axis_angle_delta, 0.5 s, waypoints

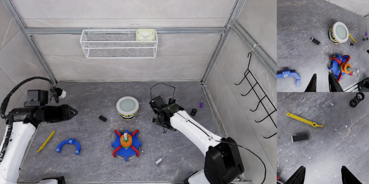R 303 -218 137, 39 -24 -89, -39 -92 8, 62. L 298 251 249, 53 -42 -74, -8 -89 45, 19. Camera -120 -51 885, 65 -1 -76, -2 -100 0

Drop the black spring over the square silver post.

right position: 6.3 -8.1 -2.6; rotation: 0.25 -0.43 -0.87 11.0; gripper: 5.6
left position: 0.0 0.0 0.0; gripper: 1.8
